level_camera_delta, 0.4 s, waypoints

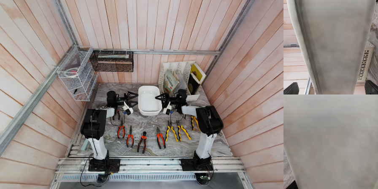R 118 697 508, -100 1 0, -1 -100 2, 65. L -27 685 511, 99 -1 15, 0 100 2, 88. Camera 892, 1 78 63, 100 -1 0

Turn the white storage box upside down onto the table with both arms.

R500500500500500500495 L534508502495517501502
